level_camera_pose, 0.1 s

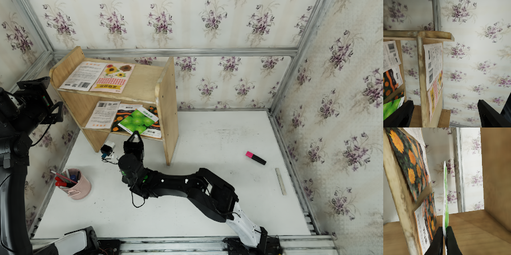R -212 620 486, -6 -7 100, 14 -99 -6, 3. L -413 393 466, -1 16 99, -1 -99 16, 80. Camera 884, 1 76 65, 100 -1 0
R447655371494493600514401494003 L397598366499516599499401516080

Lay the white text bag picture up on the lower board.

R447658373501494600503400494000
